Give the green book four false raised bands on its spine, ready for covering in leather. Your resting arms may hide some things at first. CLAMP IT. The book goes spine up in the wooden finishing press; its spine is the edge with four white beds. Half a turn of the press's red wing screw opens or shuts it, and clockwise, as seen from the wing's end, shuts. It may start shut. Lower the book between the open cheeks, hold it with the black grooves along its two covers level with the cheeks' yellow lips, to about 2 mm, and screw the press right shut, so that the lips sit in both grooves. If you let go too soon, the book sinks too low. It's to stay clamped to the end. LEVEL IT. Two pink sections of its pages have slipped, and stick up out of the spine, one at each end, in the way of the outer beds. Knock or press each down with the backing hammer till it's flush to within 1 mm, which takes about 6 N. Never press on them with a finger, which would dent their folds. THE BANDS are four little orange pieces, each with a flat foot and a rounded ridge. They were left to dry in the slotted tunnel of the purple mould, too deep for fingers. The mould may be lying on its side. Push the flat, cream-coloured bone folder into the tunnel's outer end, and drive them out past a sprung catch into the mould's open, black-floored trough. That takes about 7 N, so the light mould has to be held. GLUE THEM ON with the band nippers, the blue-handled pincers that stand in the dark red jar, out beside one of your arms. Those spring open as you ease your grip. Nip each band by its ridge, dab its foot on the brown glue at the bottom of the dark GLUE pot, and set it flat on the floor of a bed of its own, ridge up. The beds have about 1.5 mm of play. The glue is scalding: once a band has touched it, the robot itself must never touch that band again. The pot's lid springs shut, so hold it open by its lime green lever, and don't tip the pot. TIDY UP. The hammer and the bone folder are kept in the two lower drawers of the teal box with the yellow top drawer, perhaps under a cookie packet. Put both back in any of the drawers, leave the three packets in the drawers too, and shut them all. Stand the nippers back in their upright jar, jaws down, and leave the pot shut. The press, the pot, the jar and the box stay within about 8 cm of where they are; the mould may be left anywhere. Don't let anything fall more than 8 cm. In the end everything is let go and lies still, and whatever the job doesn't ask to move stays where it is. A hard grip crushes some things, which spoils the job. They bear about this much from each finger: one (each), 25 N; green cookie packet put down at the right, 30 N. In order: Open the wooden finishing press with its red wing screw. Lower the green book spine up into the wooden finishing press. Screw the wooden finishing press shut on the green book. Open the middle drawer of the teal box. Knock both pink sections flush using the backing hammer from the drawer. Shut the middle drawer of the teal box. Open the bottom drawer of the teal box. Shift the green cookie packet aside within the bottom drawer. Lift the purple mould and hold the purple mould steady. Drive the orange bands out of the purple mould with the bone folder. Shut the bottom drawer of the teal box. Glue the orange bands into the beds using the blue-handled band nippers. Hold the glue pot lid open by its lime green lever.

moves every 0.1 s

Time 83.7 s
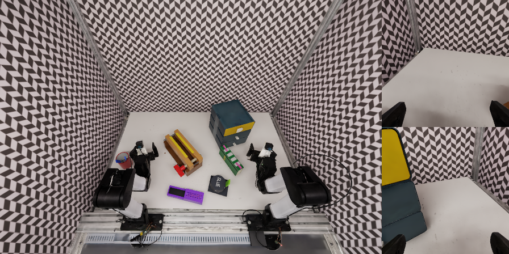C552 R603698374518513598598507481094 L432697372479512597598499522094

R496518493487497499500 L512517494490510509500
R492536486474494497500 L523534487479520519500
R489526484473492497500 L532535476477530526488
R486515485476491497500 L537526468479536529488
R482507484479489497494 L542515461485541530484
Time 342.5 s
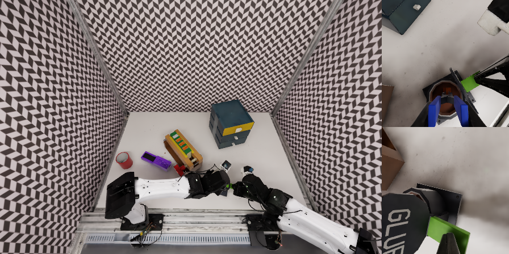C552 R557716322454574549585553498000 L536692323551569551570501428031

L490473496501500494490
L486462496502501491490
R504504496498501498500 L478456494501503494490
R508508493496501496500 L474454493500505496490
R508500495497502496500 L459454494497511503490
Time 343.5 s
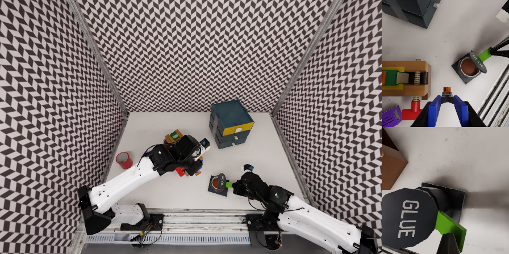C552 R555711321457577547586551495000 L508664335551579535560497420031

R478478513504502503500 L491456561495516497490
R475478515505502505500 L498467559495518497490
R474480516506502506500 L495469561499517493490
R474481516507502507500 L488465567504514489490
R482491510504502502500 L468472565507507487490
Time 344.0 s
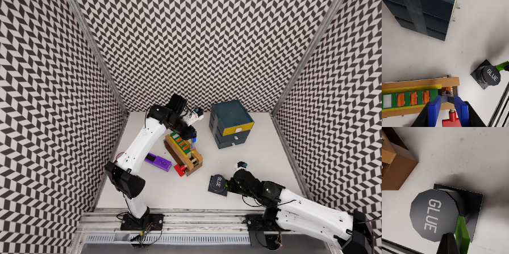C552 R548709323457578545586550496000 L501655367555580524553489416031

R490500503500501496500 L454479560508503487490
R499489501499502495500 L442491548506498490490
R504475501499503495500 L438494545506495491490
R512461497500504496515 L453501536504496493490
R517454493501504497515 L469504530503498494490
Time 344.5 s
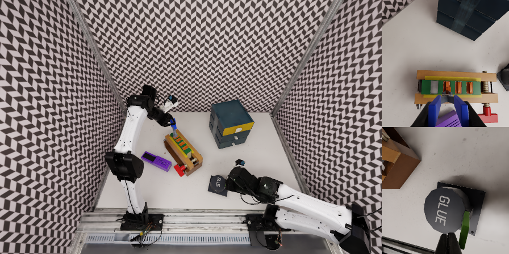C552 R547703322461581543589546494008 L474660387557577528562482423031

R519448489503503500540 L490504521503501495490
R518443488505502503540 L503504515503503495490
R513449491505501505540 L506495510505503496490
R508457495505501505540 L506488508506502496490
R506476498503502502530 L506486507507502496490
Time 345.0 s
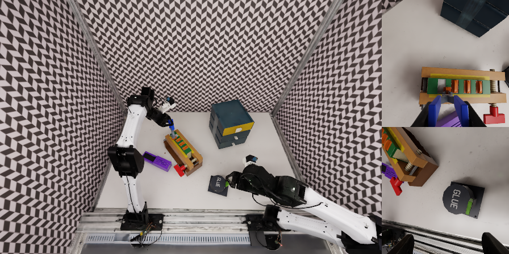C552 R551683318454576547585553497082 L472666390557578524562478424031

R503487500502502501514 L506484507507502496490
R502493502 L506483507508502496490
R501493503503502501500 L505483507508502496490
R500492504503502501500 L504485506507501497490
R500491504503502502500 L503488505506501498490
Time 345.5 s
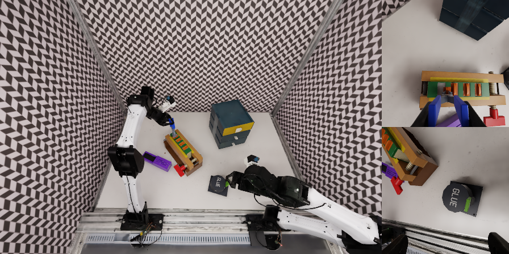C552 R552682318455576547585552497089 L473664391560576526560479423031

R499492504503501502500 L502491504505501499490
R499493503 L501493502503500499490
R499496502 L500495500
R499497501 L500496499
R499498501 L499497499
